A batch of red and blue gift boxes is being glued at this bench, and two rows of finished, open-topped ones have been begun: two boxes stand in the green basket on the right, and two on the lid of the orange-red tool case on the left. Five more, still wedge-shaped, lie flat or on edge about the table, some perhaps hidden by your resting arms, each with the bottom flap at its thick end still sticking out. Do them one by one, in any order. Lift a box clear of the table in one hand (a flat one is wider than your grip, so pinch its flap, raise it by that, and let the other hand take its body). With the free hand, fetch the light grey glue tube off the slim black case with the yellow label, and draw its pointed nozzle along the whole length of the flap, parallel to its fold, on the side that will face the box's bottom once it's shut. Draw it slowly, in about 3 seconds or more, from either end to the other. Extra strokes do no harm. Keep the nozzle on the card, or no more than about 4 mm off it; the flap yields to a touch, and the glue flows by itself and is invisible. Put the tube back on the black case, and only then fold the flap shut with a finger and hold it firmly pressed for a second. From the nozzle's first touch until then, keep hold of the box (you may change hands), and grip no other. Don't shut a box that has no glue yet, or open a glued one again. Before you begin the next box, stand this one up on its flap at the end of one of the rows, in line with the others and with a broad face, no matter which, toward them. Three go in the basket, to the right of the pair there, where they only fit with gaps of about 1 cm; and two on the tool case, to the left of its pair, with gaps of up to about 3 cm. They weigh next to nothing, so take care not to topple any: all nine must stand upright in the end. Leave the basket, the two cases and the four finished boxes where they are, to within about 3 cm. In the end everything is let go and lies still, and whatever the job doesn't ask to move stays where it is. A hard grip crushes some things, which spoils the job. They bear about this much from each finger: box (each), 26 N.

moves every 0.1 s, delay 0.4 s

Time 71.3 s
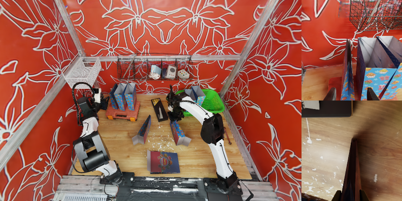C548 R539699380493600496597508524024 L422655406525521594597497475037

R505476499505500503500 L528510491492494499508
R509465498508501505500 L539514490489493498500
R512457497509501507500 L540517490487492498500
R517450497511502511500 L537521491486490498500
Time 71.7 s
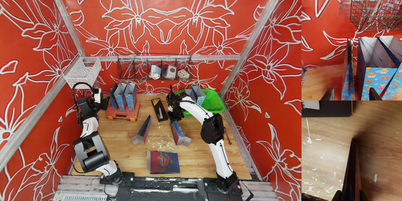C548 R539699380493600495597508524024 L422655406524521595597497476046

R520449498512502514500 L534524493485488498500
R524453496511502516500 L536526493484488498500
R516464498509500513500 L524523494486489498500
R514464499510500514500 L522522494487489499500
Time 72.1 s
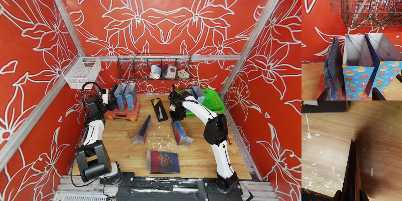C548 R542693379491600498597510523024 L435655403520526594598497480050

R514463498510500515500 L526520495487489499500
R518459495510500517500 L534519496487489499500
R514461497510500515500 L527513497490492500500
R514459499510501515500 L523510500491490500500
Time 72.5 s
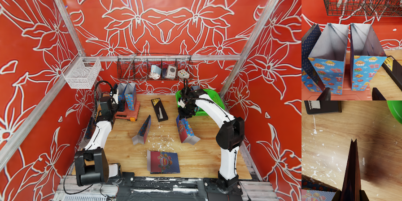C548 R552682378480598505596519519024 L448659402515536592599494486050

R512460498509500516500 L525512502491490501500
R514458496509501517500 L535515503489490501500
R511464495508500514500 L528513501491493501500
R511462494509500514500 L524513502491491501500
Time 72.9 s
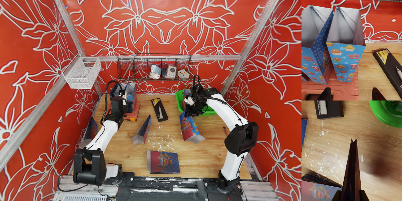C548 R559673377468594511594530517024 L460664400511545588599493491050

R510462494508500515500 L526515502491491501500
R512459495509501517500 L534516503490491501500
R509463495508501514500 L529515501491493501500
R508460497510501515500 L525517501491493502500
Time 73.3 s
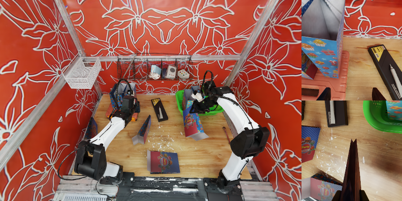C548 R566664378456588519589542515024 L471667400506553585600493497050

R506458498511501516500 L526518502491492502500
R508455499512501517500 L533520504490493503500
R506460499511501514500 L528518501492495503500
R504461500512501514500 L525521501492495503500
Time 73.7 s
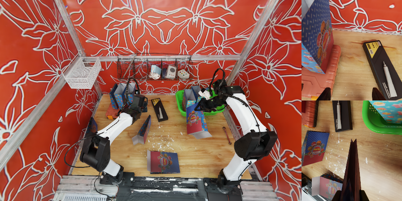C548 R571658378447582523585551513024 L482670401504558581600492501050

R503462500512501515500 L525523502492494503500
R505460503513502517500 L533525506491494503500
R504465503512502514500 L527522502492496503500
R503468505512502514500 L525525501492496504500
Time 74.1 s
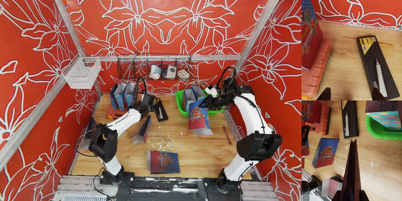C548 R576652379438573529578561511024 L492675403501564577600493505050

R502471506512503515500 L523526502492496504500
R504471508513504516500 L530530507492496504500
R502474506511503513500 L524528502493498504500
R503475510513504515500 L522530501492498505500
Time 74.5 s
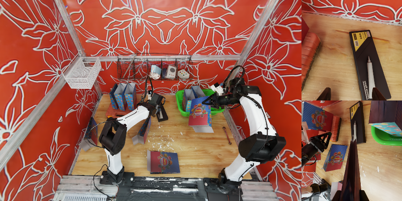C548 R580646381431563536570570511024 L502680405499568573599493508050

R503477513514504517500 L521531503492498505500
R503479512514504516500 L522528506494498504500
R506481520517506518500 L518528501494499505500
R505484525519507520500 L511525497494499505500
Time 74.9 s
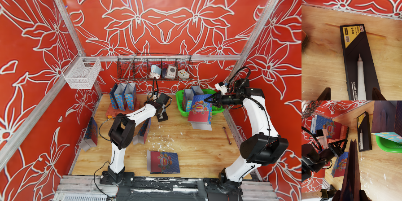C548 R582643384426553543562578511024 L511687408498572569599494510050

R504492530520509521500 L507517497496499504500
R504491533522509519500 L503512497497499504500
R503484530523507515500 L501511495497500504500
R501482526522506513500 L502510495497500504500
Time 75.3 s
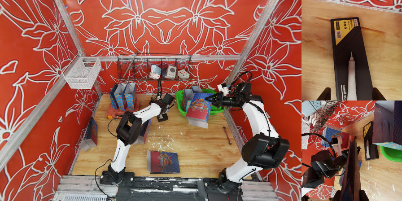C548 R585648389423536552547588509024 L518694411496575566599495511050

R500483522520505511500 L502510495497500504500
R500487518517504509500 L502510495497500504500
R499487513515503507500 L501510495497500504500
R498485510515503505500 L499507496498500503500
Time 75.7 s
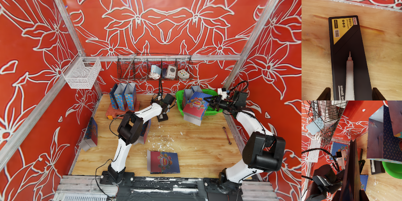C548 R587653396424522561535593511024 L518694411496575565599495511050

R497486507513502503500 L498503499
R496487505511502502500 L498499501
R496489504510502502500 L499499501
R496492504509502502500
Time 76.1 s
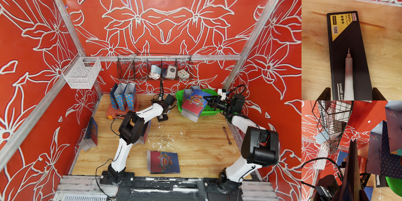C548 R588656402425509566526595517024 L519696410495577564599497511050

R497495504508503502500
R497495503507503501500
R496492501507502501500
R496489500507501500500
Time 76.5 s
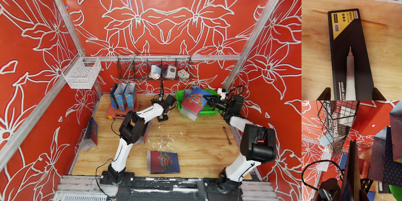C548 R588656404426503567523595521024 L518697410494577563599499511050

R496490499507501500500
R496491499506501500500
R496491499506501499500
R497492499505501499500
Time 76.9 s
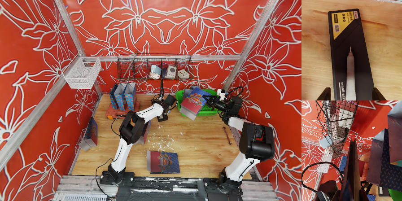C548 R588657405427501568522595522024 L518697410494577563599499511050

R499493499504501499500
R500495499503501500500
R500495499
R500496499
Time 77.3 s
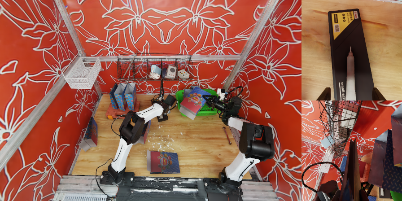C548 R587656405427499568522595524024 L518697410494577563599499511050

R500497499
R499498499
hold
hold
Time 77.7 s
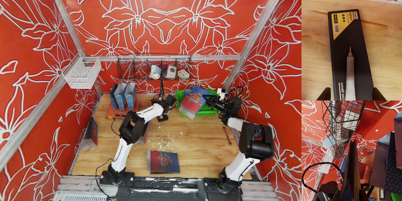C548 R587655405428497569522594527024 L519697410494577563599499511050

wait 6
L499506503
L499512506
L499522510
L499529511
L496532511
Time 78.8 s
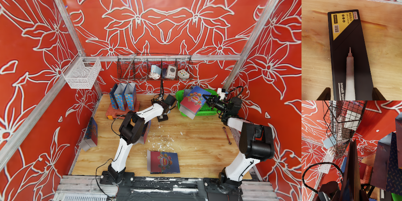C548 R587655405428497569522594527024 L519697410494577564599498511050

L495523509
L497518507
L499514505
L499517503
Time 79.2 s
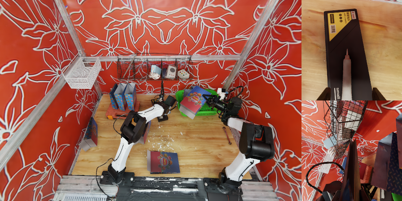C548 R587654405428497569522594527024 L520701412494576564599498512050

L498519502
L498518501
L498517501
L497516501
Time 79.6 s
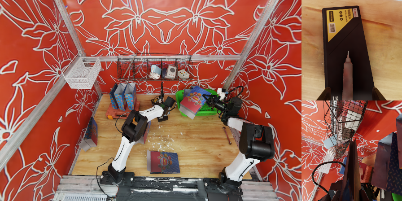C548 R587654405428497569522594527024 L519705414494576565599497512050

L497516501
L497514501
L497511501
L497509501
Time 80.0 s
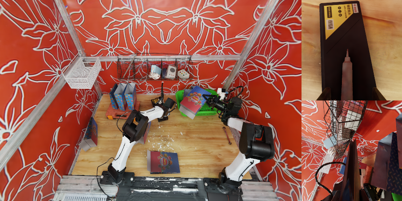C548 R587655405428497569522594527024 L519708414494576565599497512050

L497509500
L496509500
L496509500
L496508500
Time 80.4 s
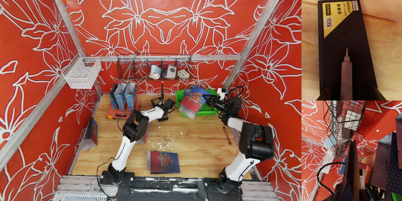C548 R587655405428497569522594527024 L519710414494576565599497512050

L498506500
L500503499
hold
hold
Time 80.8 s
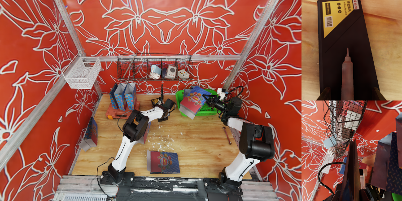C548 R587655405428497569522594527024 L519711414494576564599498511050

L501499500500499500495
L501499500500499500495
L501499500500499500492
L501499500500499500492
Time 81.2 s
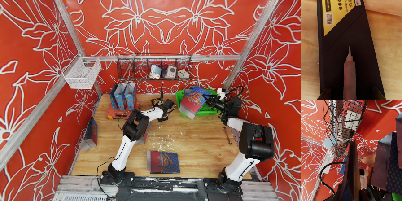C548 R587655405428497569522594527024 L518712414494577563599498511050

L501499500500499500492
L501499500500500500492
L501499500500500500492
L502499500500500500492
